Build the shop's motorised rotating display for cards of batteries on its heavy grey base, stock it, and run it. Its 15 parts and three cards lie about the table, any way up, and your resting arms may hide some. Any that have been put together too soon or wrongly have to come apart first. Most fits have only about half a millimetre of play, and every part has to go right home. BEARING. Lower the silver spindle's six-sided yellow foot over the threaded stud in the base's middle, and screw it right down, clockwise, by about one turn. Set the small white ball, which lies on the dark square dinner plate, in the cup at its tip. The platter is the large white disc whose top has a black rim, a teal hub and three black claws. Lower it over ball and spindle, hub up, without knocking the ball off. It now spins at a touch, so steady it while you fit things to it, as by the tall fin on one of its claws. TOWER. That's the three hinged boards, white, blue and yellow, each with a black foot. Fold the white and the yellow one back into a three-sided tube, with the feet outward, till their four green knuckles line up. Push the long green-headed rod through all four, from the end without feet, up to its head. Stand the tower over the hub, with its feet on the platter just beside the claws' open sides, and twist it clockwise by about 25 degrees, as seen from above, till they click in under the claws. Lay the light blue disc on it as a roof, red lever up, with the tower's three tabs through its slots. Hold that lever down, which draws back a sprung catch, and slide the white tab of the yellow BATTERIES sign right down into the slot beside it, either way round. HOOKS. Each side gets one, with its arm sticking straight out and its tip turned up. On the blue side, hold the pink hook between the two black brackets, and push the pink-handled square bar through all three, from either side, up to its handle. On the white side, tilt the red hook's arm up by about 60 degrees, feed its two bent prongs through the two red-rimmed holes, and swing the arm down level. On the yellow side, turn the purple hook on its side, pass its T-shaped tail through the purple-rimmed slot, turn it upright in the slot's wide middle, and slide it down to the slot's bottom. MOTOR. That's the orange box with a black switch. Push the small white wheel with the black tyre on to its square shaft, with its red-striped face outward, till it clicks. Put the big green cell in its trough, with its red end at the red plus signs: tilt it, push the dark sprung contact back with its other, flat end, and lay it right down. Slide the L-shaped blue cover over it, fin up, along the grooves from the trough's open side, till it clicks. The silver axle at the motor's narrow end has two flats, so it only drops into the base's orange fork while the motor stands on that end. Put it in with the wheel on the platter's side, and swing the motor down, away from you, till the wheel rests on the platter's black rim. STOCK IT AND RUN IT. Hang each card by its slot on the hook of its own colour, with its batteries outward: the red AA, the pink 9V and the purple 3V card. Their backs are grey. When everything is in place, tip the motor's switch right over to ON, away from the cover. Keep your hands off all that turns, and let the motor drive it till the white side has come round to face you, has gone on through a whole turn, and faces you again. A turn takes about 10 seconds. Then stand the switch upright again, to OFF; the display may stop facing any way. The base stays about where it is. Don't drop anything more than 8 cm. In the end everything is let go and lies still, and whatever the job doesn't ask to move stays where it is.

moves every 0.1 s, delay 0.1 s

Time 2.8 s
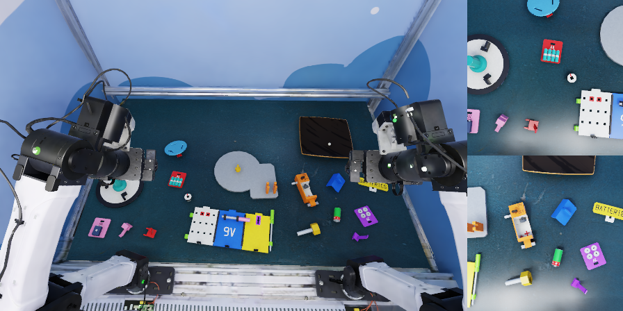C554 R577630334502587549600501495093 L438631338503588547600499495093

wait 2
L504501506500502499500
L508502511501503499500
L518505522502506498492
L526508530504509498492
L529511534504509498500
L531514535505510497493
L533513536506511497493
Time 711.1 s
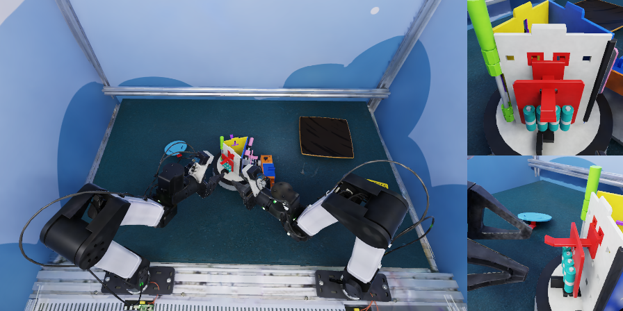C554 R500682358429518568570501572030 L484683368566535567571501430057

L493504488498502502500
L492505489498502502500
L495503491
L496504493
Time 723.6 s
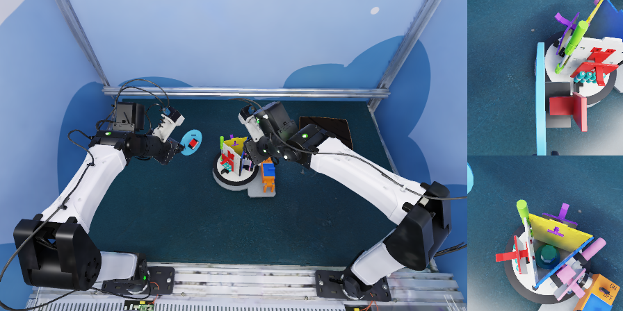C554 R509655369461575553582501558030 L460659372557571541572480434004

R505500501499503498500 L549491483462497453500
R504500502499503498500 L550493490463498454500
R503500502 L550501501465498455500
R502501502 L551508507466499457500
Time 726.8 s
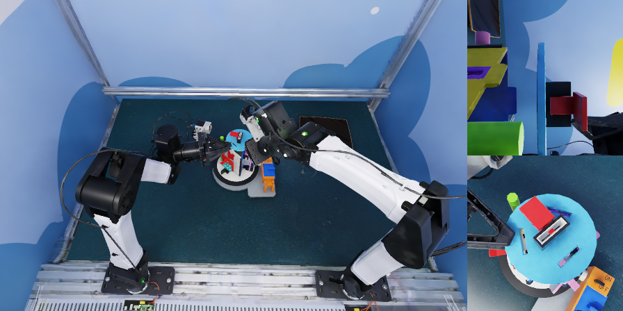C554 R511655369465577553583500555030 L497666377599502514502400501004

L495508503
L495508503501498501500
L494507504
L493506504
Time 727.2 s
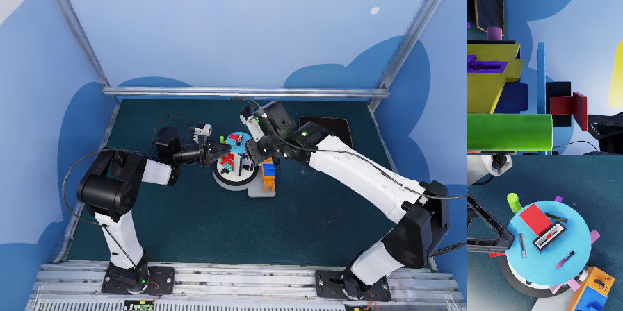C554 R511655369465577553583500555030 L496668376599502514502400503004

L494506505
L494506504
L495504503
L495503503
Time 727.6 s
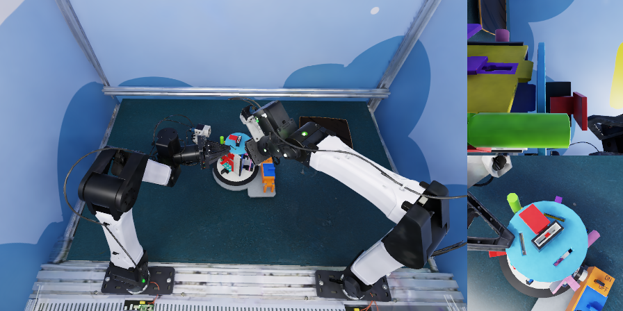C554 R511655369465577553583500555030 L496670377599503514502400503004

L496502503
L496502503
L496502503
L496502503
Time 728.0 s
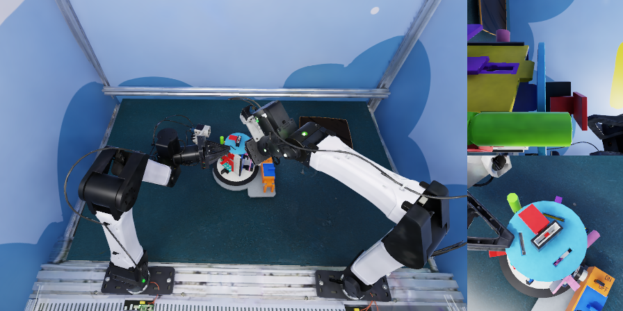C554 R511655369465577553583500555030 L496670377599503515502400503004

L497502503
L498501502
hold
hold
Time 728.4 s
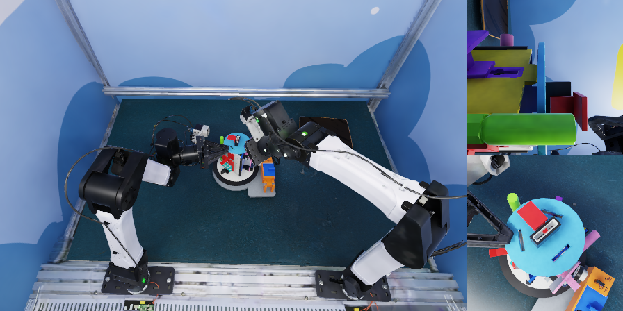C554 R511655369465577553583500555030 L495670377599503515503400501004

hold
L500500500
L501500500
L501501499
hold
L501502499
L501504499
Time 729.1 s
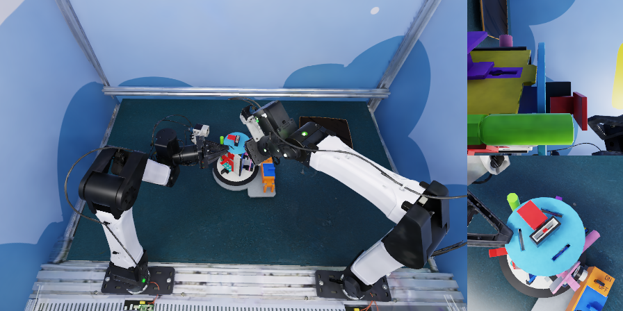C554 R511655369465577553583500555030 L495670377599503516503400501004

L500504499
L500504499
L500503499
L500503499
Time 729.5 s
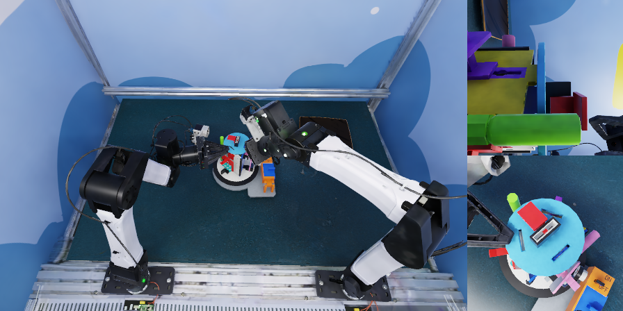C554 R511655369465577553583500555030 L495671377599503515503400501004

L500503499
L500503499
L500503499
L500503499
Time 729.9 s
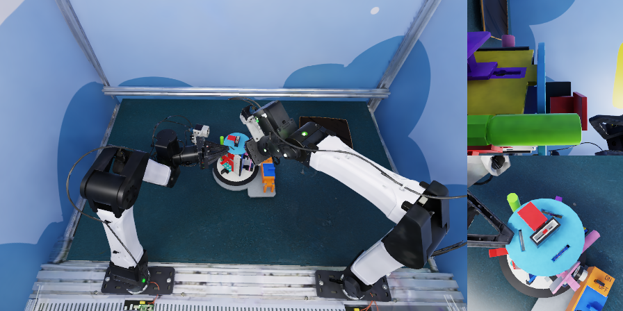C554 R511655369465577553583500555030 L495671377599502515502400500004

L500502499
hold
hold
hold
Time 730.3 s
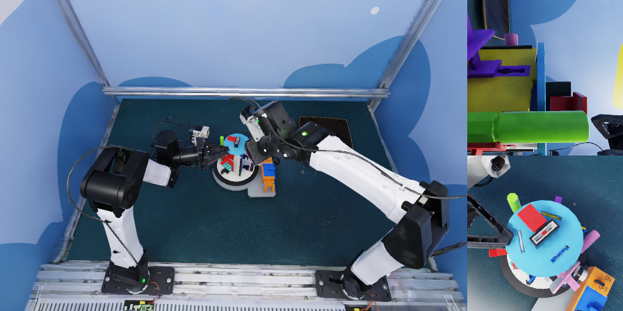C554 R511655369465577553583500555030 L495672377599503515503400501004

hold
L500500500
L500501500
L500502500
L500503500
L500503500
L500504501
L500505501
L500504500
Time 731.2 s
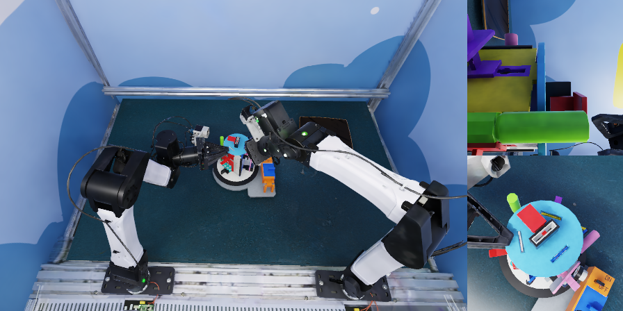C554 R511655369465577553583500555030 L495672377599502515502400500004

L500504500
L500504500
L500504500
L500503500
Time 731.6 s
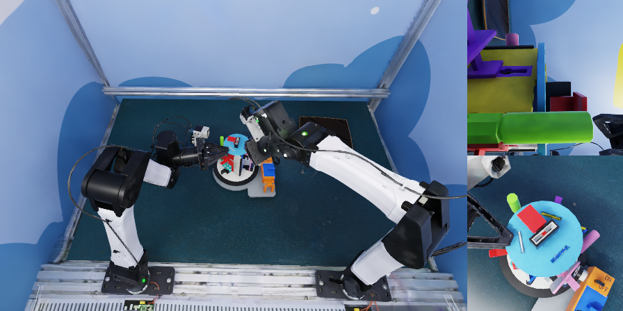C554 R511655369465577553583500555030 L495672377599502515502400500004

hold
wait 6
L500501500499500499514
hold
L501500500500500500505
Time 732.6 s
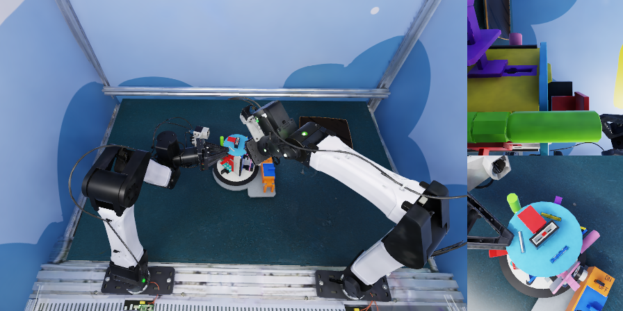C554 R511655369465577553583500555030 L495673377599503515503400502012

L501494500
L501494500
L500495500
L498495500
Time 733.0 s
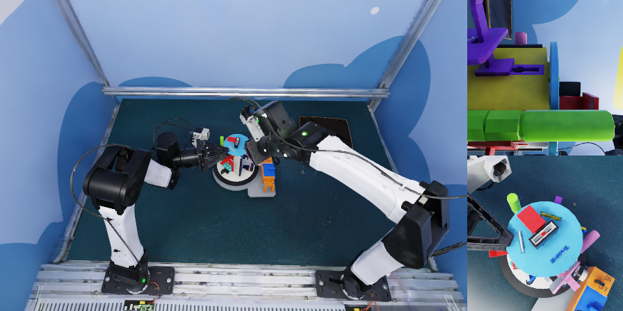C554 R511655369465577553583500555030 L495674377599503515502400502014

L497495500
L492495498
L487495498
L484495497
L485495496
L488495495
L489495494
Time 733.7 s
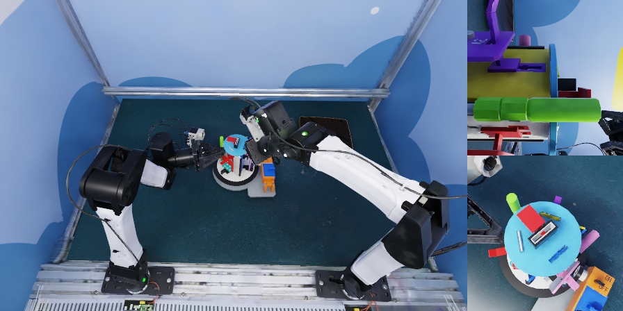C554 R511655369465577553583500555030 L490674377599503517502400503013

L493492495503502500500
L493490495504502500500
L493489495505502500500
L493490495505502500500
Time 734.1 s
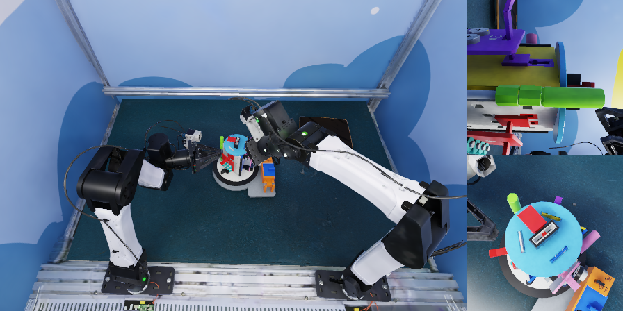C554 R511655369465577553583500555030 L488675377598503517503400505013

L495490496504502500500
L498491496504502500500
L500490496504502499500
L500491496504502499500
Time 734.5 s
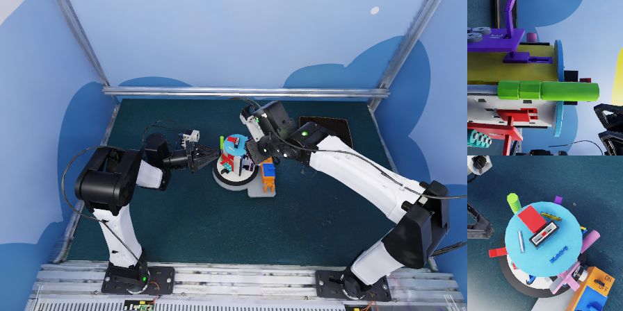C554 R511655369465577553583500555030 L486675376598503517503400505013

L500490497504502499500
L500491498504501500500
L499492499503501500500
L499495500
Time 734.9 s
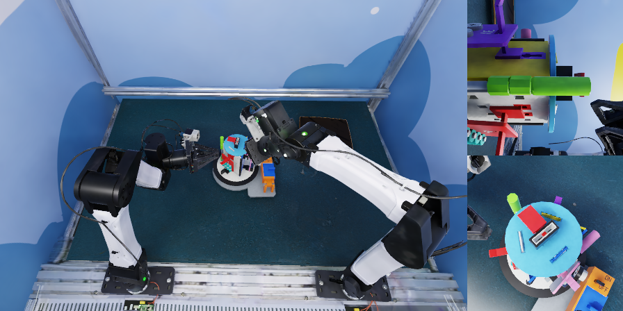C554 R511655369465577553583500555030 L486673376599503516502400502013

hold
hold
L500502501
L500502501
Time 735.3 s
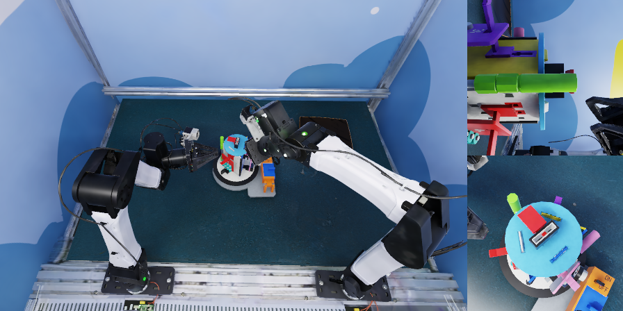C554 R511655369465577553583500555030 L486672375599502515502400501013

hold
hold
hold
hold
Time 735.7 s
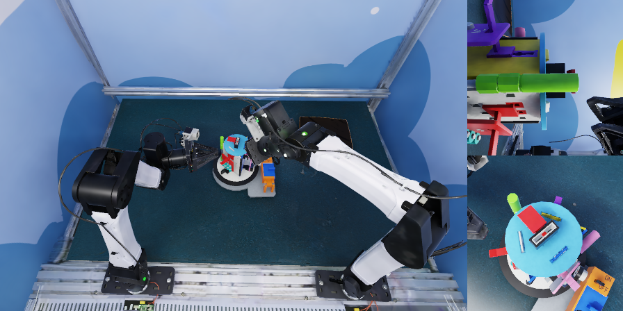C554 R511655369465577553583500555030 L486672375599502515502400501013

hold
R506502500500503500500
R511505500500507501500
R527512502499518501500
R543519503498528501500
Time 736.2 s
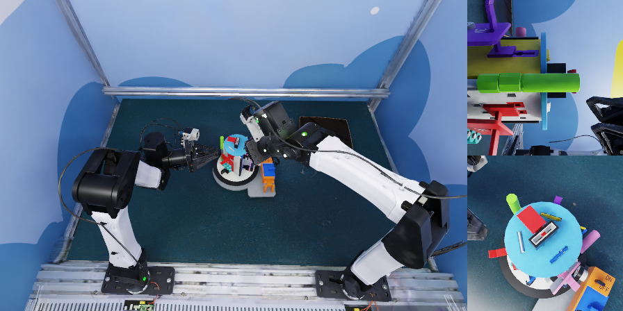C554 R511656369465577553585501553030 L486672375599503515502400501013

R558521504498539502506
R566520506499545503506
R570521507499549503506
R571523507499551503500
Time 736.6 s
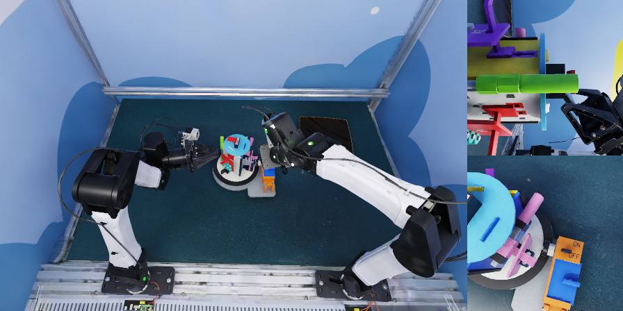C554 R527665369484580558597504522036 L486672375599502515502400501013

R572525505499552503500
R573526501499552502500
R574528499498552501506
R575530497497551500506
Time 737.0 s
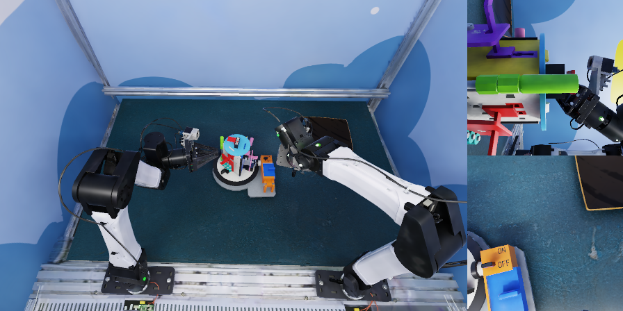C554 R547672372509581558596509473039 L486672375599502515502400501013

R575535496495551499506
R575537492494551498500
R573536490494550498500
R572533490494550498500
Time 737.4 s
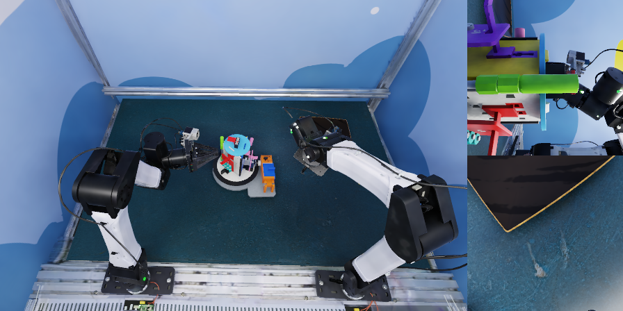C554 R568682373532584544570510430046 L486672375599502515502400501013

R570529491495549498500
R568525492495549498500
R567524491495548498500
R566524489494547498500
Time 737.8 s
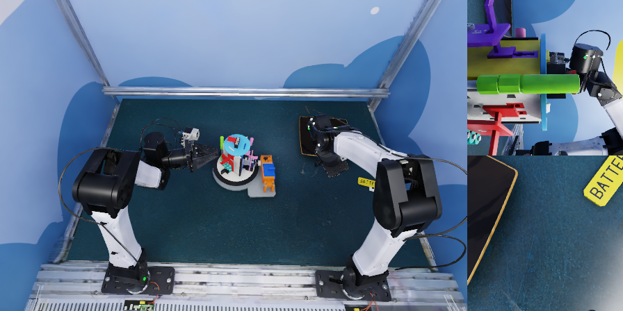C554 R589692373545587520527508404046 L486672375599502515502400501013

R560523486493544498500
R553522484492540498500
R537516482492530498500
R524511481492522499500
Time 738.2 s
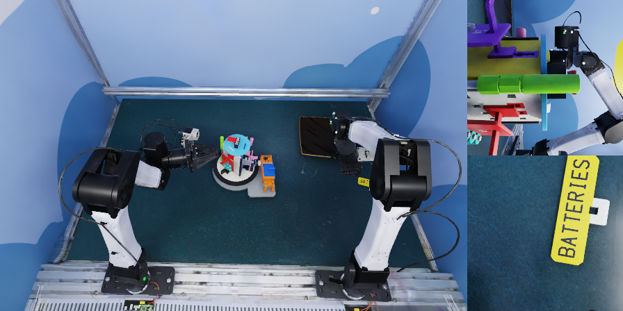C554 R608700374547588498483507402046 L486672375599502515502400501013

R511505479492512499500
R503502481492506499500
R500501482492503499500
R500502483492502499500
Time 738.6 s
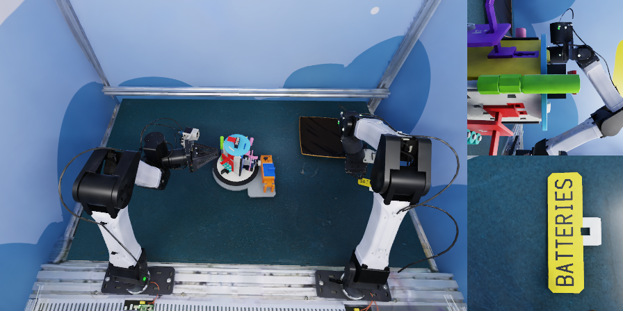C554 R612701373546588491469507405046 L486672375599502515502400501013

R500502484492501499500
R500502484492501499500
R500502486493501499500
R501501489495500499500
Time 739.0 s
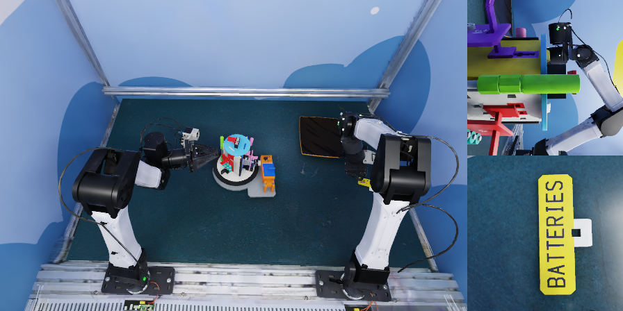C554 R612702371546588488468504405046 L486672375599502515502400501013

R501500493497500499500
R501499496
R501500497
hold
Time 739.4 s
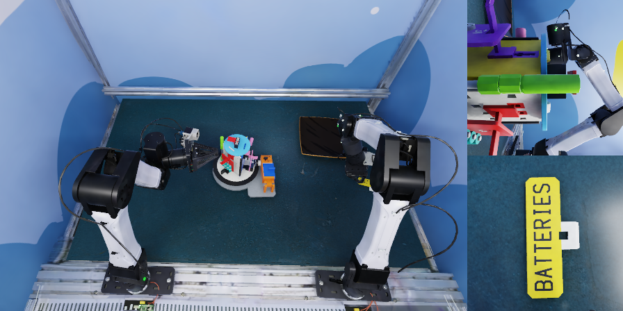C554 R612702369546588485468500405046 L486672375599502515502400501013

hold
hold
R503503499
R504506500
R505511501
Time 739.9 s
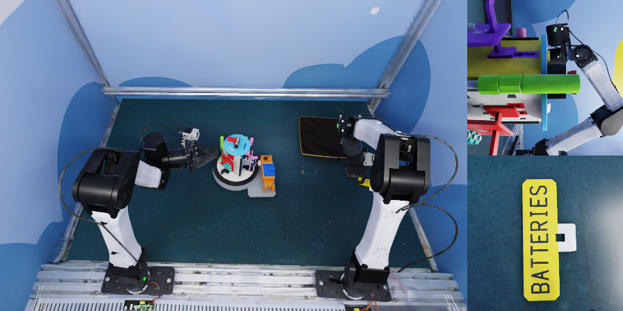C554 R612702368546587484468499405046 L486672375599502515502400501013

R507514502
R507515503
R506513503
R507511504
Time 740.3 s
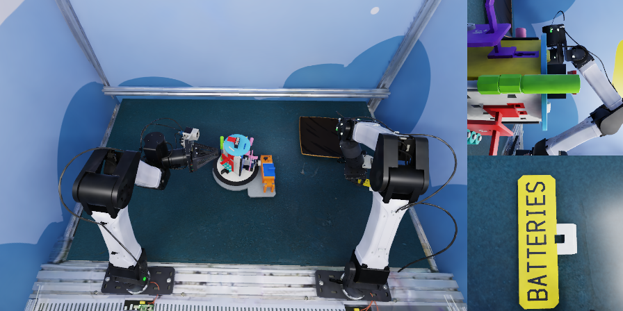C554 R612705368546587484468500405046 L486672375599502515502400501013

R507510503
R508511502
R507510502
R507508502
